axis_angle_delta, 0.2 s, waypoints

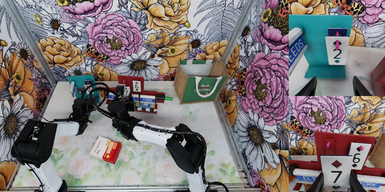R 419 24 255, 99 -9 -6, -9 -99 7, 40. L 493 259 133, 96 12 -26, 13 -99 1, 60. Camera -135 -58 885, 65 -1 -76, -1 -100 1

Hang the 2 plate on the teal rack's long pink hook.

right position: 1.3 1.8 0.2; rotation: 0.63 -0.65 -0.42 4.9; gripper: 2.9
left position: 0.2 -0.5 1.6; rotation: -0.02 -0.98 -0.19 2.6; gripper: 6.0
